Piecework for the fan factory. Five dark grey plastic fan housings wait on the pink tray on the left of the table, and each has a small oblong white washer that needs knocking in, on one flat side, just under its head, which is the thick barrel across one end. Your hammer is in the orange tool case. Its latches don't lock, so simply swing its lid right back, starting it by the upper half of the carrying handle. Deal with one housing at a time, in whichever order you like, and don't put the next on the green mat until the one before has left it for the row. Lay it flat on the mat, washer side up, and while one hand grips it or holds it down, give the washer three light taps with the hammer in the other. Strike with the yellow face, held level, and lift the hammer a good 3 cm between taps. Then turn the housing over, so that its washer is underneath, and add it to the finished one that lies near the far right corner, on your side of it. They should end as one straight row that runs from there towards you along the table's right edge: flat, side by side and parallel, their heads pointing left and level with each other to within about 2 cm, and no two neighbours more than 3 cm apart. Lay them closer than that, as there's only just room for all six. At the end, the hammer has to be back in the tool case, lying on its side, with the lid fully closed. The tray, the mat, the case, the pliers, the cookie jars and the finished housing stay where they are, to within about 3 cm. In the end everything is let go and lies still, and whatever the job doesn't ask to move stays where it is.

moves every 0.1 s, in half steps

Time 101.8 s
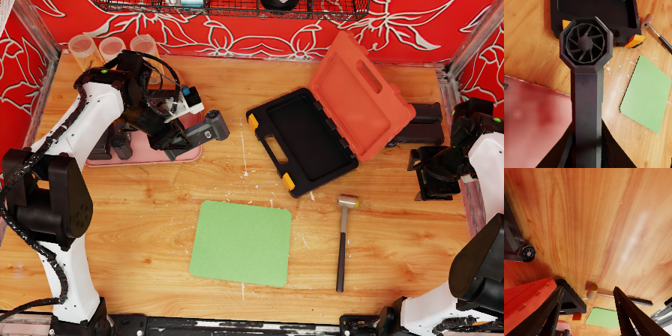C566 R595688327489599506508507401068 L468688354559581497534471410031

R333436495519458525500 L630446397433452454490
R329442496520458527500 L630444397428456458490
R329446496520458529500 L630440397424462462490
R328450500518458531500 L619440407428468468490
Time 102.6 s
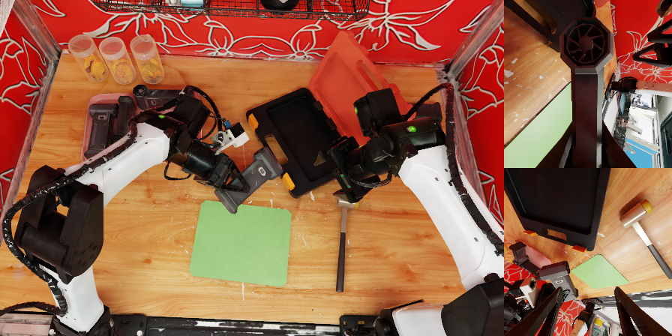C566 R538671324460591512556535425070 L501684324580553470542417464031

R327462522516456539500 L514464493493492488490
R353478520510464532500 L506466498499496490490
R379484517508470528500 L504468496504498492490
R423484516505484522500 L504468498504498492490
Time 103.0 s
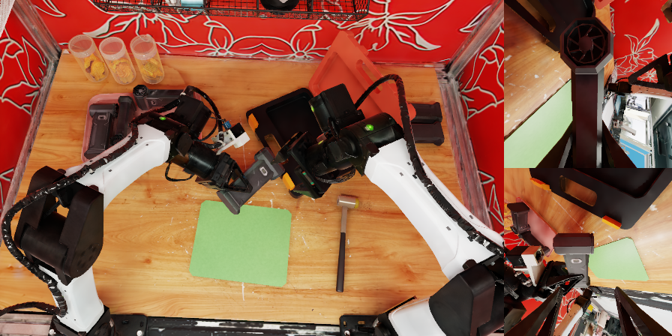C566 R519670324448585507564545438070 L501684324581551471542415468031

R453484517505492516500 L504470498504500492490
R471486516503496512500 L504474498504500492490
R475488515501498510500 L502484498504500494490
R477488513501498510500 L500494500
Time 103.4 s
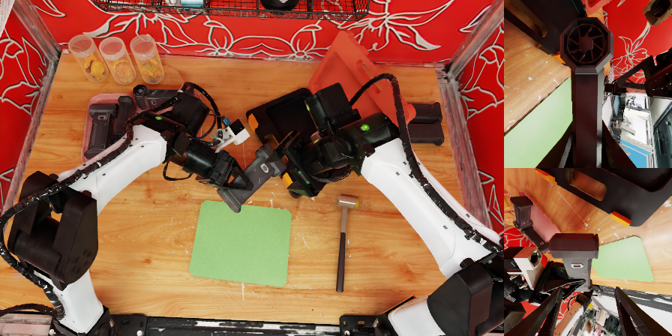C566 R516669325445583507564547440070 L502680324583549472539414466030

R477490513501498510500 L500502500
R480494509500498508500
R486496505
R492496502
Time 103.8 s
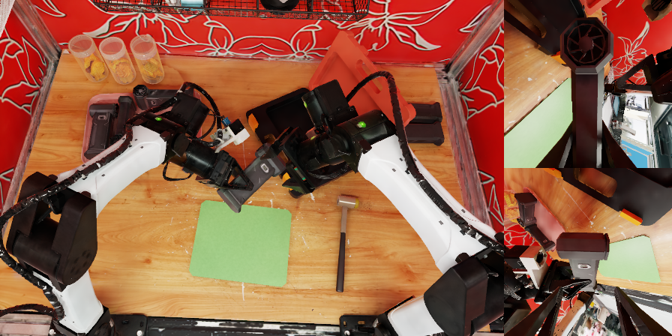C566 R514668326442581507563550441070 L502679324583548472538414466030

R496498502
hold
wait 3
R496506500
R492510502500502496500
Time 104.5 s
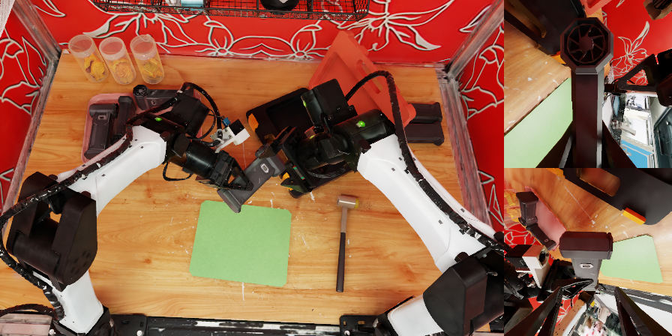C566 R513668326441581507563551441070 L502680324583548472538414466030

R478522505
R470532510500502492500
R467542514500502492500
R469548516502504492500
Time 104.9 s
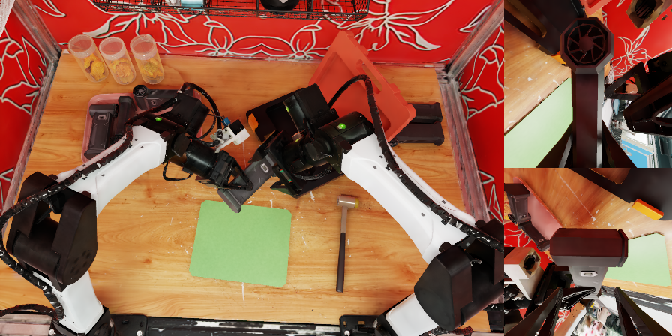C566 R507673326443582504565548441070 L502680324583548472538414466030

R477542515504504494500
R481538513504504496500
R492536508502504496500
R498536502500504494500
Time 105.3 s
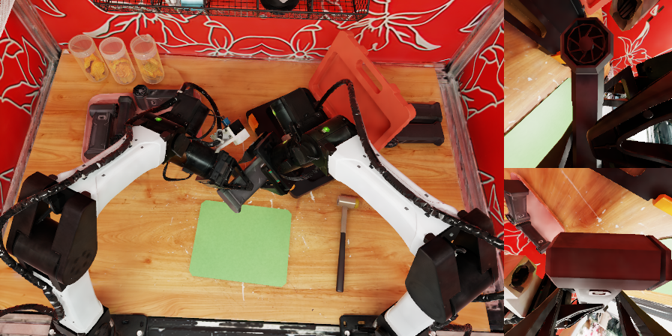C566 R503676328443582506565549442070 L502680324583548472538414466030

R506530500498504494500
R508522500500504494500
R510520499498504494500
R510520497498502494500
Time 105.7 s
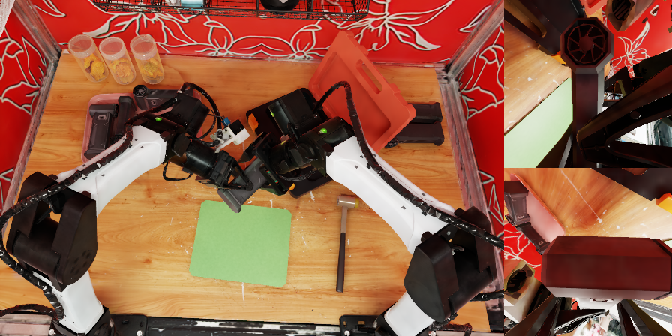C566 R502677328443582506564550441070 L502680324583548472538414466030

R512520495498502494500
R512520497498502494500
R510518497498502494500
R508510500
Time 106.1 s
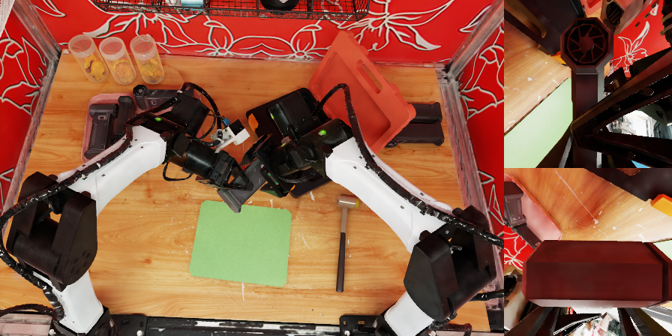C566 R503679328444583505565548440070 L502680324583548472538414466030

R506506500
R504504500
hold
hold
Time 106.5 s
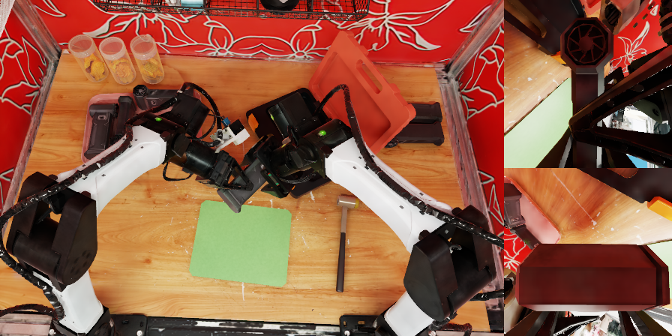C566 R503679328445583506565547440070 L502680324583548472538414466030

hold
R500500498500500500460
R500500498500500500460
R500500498500500500460
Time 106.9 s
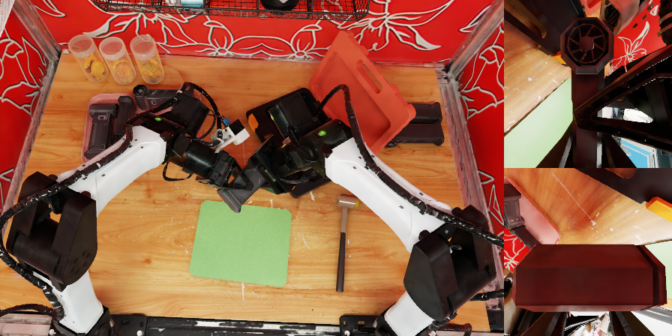C566 R503680328445583506565547440049 L502680324583548472538414466030

R500498500500500500460
R500498500500500500460
R500498500500500500460
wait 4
L500500498498500502523
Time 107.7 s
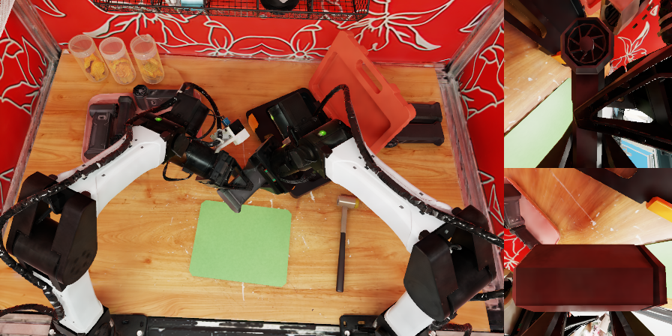C566 R503680328445583506565547440049 L502680324583548472538414466031

L500500498498500502523
L488496499498502502521
R496496502 L478490499
R496496502 L452472503500504508505
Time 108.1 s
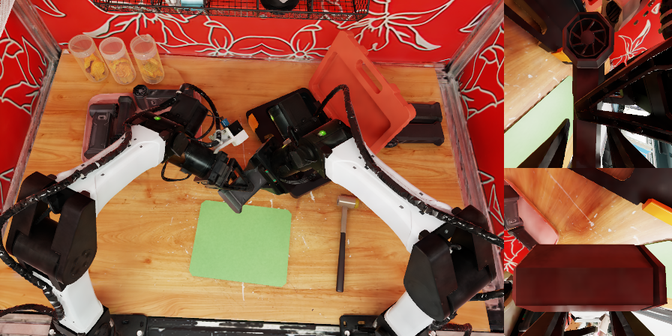C566 R504680327446584505565546440049 L500679323582549471539414467053

R496496502 L430454506505504512505
R496496502 L413436493517510525510
R498496502 L402432469526516539508
R495504490496502496490 L404430439543518554512
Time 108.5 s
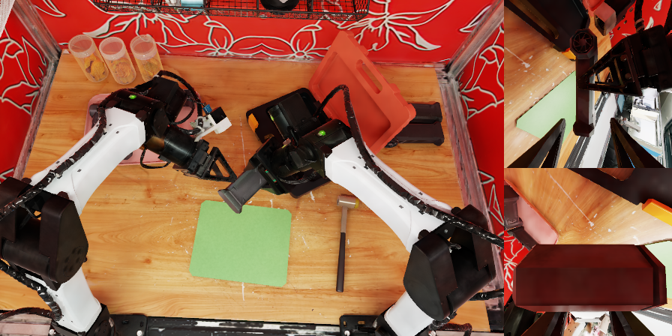C566 R504680327446584505565546440049 L491672326579555473544419461064

R493512478491502490490 L407430421558518561508
R483534443479504475490 L415448413570510562513
R475554413468506464490 L423474410575502560509
R466566392459506452490 L429502416579488550507
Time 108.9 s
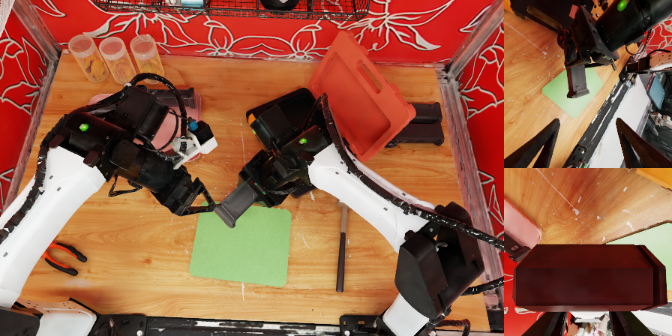C566 R499686318456590496570532436049 L480658307559580494556454431081

R467572382455508446490 L436510435584476535500
R479560403461510452490 L449514455585464515500
R490548420470510458490 L464514468586458499500
R505522454480510471490 L481522481575456488500
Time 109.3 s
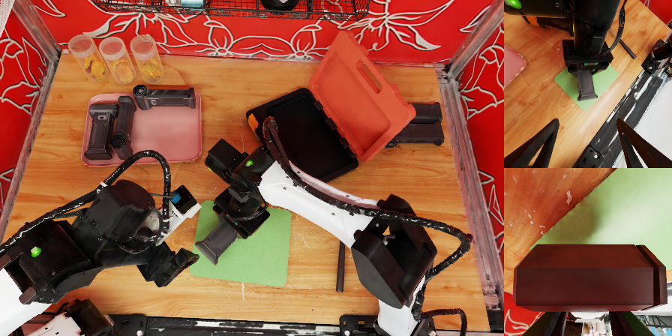C566 R491696303473594479575507434049 L474662290552582523560484421082

R513506479491508482490 L493526490565454478500
R518496493495506488490 L501520510549458477500
R516494495498504492490 L503516518537462478500
R516494495498502492490 L500494534527466480500
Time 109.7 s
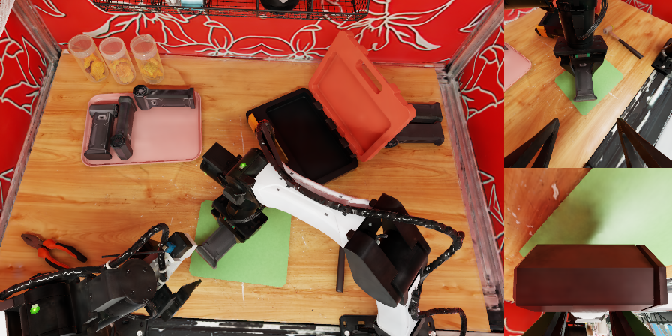C566 R491697301477595477573501432049 L473671280555571545564499423082

R514494497498502492490 L500480536521472483500
R512494497498502494490 L500474534515476485500
R508496500 L500476528511480487500
R506500498 L497482522510484491500
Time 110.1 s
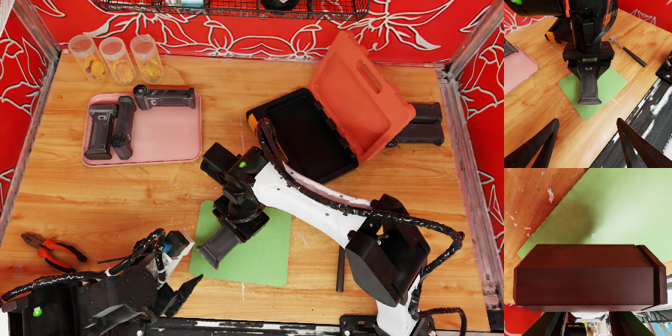C566 R492697301479595477573499431049 L473670282555567550568500427082

R504500500 L497484520510486491500
L497488516508490494500
L499492512506494496500
L498498506
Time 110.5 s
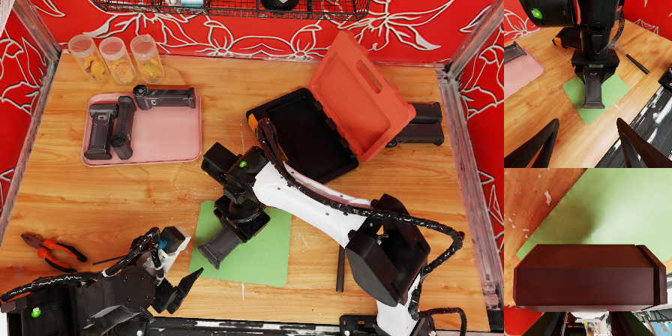C566 R493697301480595476572498431049 L473668284554563556572500430082

hold
hold
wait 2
R496510500
R494518502502500502490
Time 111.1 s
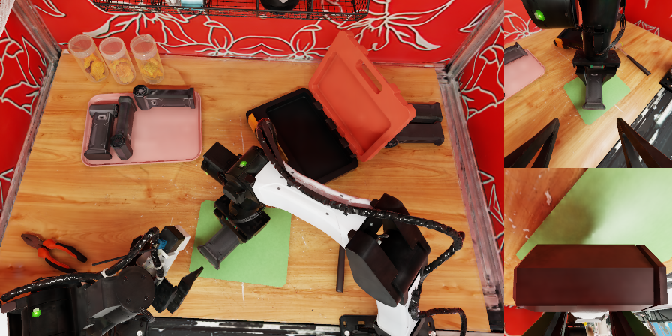C566 R493697301480595476572498431049 L473668285554562556572500431082

R494538500
R496556496
R500564492
R500562494500498496490
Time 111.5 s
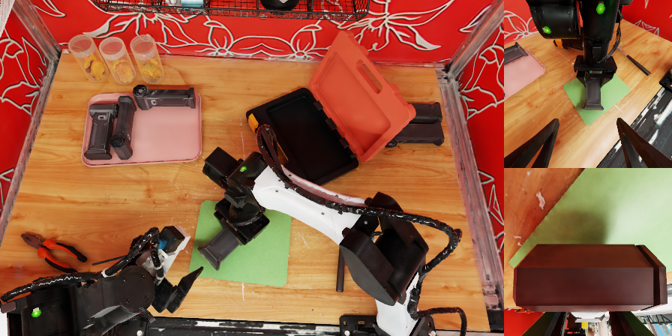C566 R493702301479595477572499431049 L473668285554562556572500431082

R498546496
R500534496
R502524494500500498520 L502500498
R504520492498500498520 L502498498
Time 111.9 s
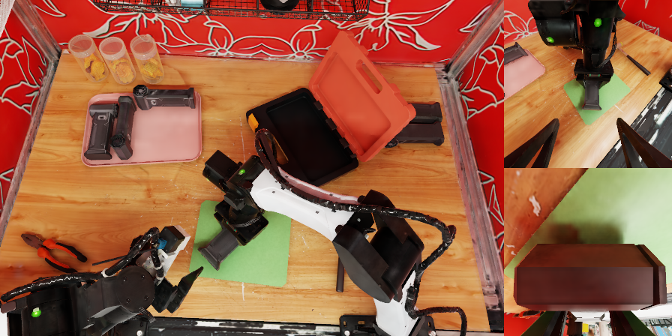C566 R492705302479595478572500431059 L473668285554562556572500431082

R508508492498498496517 L514504503500502498500
R512498491 L525510509
R522472495502494494494 L541540516502504496500
R532446500508492494494 L551564521502504496500
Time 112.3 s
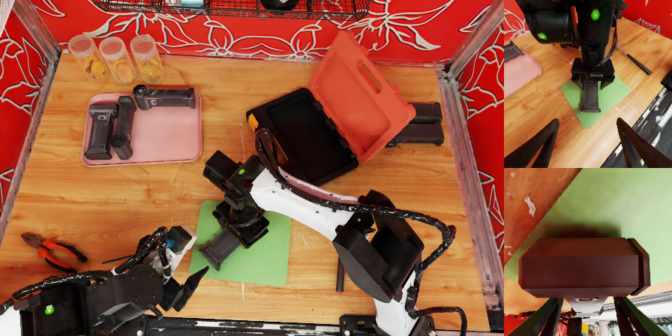C566 R493704301481595477572498431064 L476673286554563555572500430082

R558426503526480493489 L535592508502506496500
R584416505541470490492 L520596495502506494500
R622432501559460483487 L497576480504506492500
R650458496569454472491 L484554473503506490500
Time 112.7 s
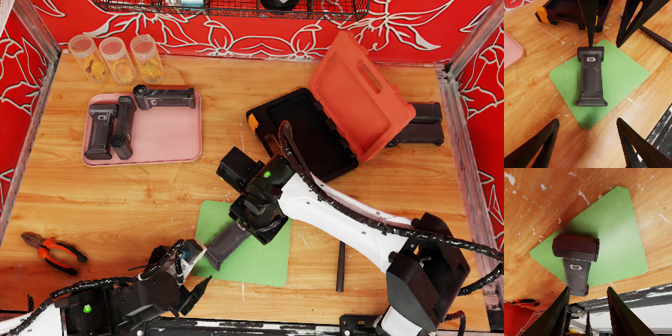C566 R505691301484599495580510440049 L475693283552567552569503428082

R666484497572452464489 L493514482505504486500
R663490507578450460493 L500498498503498490500
R659500513580452455500 L504490506502494494500
R659504515582454453500 L502494506502494496500
